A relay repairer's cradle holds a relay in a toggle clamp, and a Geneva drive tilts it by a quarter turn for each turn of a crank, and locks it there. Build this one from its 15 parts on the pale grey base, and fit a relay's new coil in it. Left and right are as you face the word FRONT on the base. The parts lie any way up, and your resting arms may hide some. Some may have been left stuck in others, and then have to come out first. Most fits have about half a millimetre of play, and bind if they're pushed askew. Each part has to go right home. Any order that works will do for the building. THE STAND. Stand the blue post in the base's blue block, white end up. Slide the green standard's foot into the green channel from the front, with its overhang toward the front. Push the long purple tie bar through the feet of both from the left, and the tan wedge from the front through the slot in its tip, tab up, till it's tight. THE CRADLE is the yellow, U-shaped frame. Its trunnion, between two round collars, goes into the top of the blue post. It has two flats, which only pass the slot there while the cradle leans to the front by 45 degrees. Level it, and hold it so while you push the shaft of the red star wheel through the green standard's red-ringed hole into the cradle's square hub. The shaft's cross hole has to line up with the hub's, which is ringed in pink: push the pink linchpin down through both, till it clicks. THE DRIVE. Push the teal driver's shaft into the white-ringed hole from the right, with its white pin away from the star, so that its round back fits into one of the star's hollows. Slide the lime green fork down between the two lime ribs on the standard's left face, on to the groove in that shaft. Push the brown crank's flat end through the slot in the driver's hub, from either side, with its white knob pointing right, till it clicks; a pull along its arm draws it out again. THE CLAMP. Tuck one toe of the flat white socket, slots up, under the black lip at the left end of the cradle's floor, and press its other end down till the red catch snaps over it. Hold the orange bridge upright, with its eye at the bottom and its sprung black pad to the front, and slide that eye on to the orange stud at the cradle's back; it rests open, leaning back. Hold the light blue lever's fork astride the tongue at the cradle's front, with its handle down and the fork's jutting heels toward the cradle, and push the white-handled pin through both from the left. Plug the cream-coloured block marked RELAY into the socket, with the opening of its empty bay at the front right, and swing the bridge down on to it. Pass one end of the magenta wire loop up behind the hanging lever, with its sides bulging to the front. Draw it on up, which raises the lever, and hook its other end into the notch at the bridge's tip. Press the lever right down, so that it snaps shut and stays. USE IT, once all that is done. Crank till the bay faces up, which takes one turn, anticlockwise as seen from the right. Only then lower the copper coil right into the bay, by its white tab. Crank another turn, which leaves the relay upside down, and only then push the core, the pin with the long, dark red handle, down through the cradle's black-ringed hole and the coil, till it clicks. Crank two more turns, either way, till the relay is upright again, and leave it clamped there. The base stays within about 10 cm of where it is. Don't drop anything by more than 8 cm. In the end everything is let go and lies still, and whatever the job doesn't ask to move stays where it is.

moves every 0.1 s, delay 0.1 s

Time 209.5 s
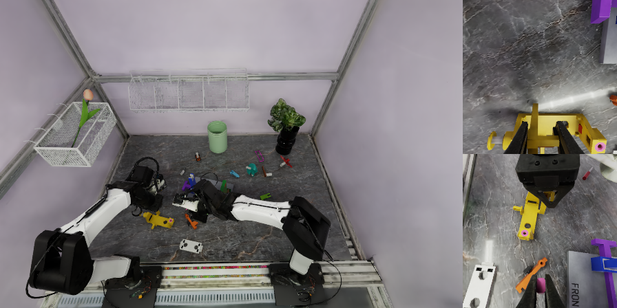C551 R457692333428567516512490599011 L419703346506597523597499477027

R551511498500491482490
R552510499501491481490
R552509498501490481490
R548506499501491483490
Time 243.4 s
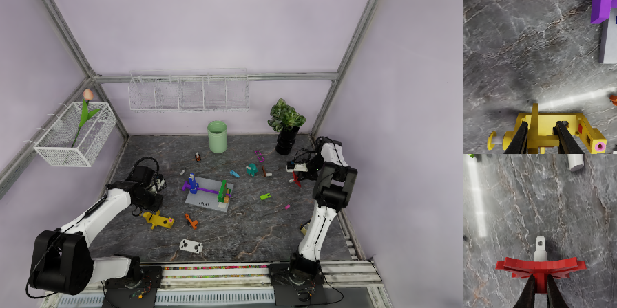C551 R585709380467594502507500600014 L419703346506597523597499477027

R500487496
R500494495
R501496496
R501496497
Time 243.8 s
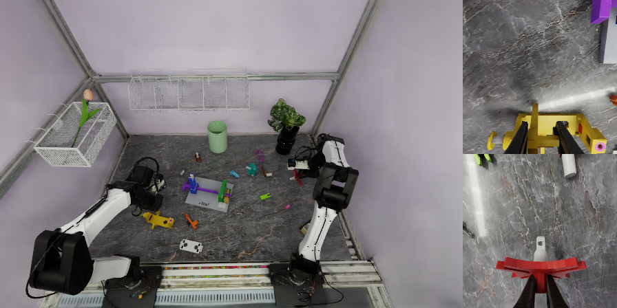C551 R584706380467594502507500600014 L419703346506597523597499477027

R501496498
R502497499
R502497500
R502499499
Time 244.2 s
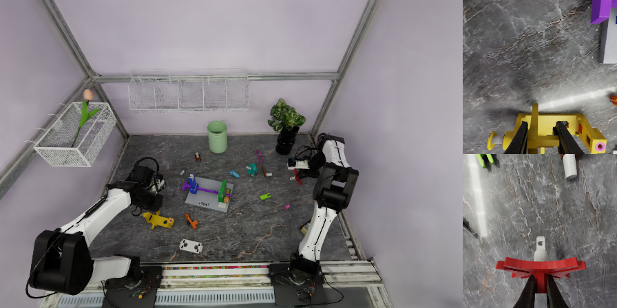C551 R584705380467594502507501600014 L419703346506597523597499477027

R502501499
R502501499
R502501500
hold
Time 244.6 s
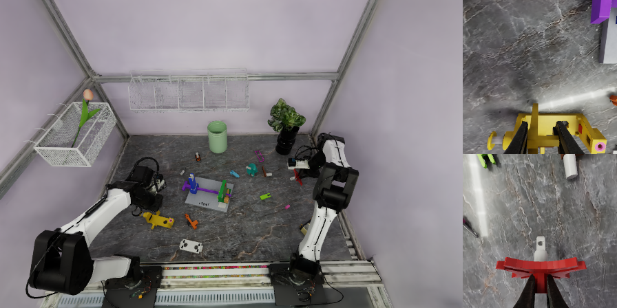C551 R584704380467594501507501600014 L419703346506597523597499477027

hold
hold
R502501502501506500490
R504500503502512500490
R504504504502519500490
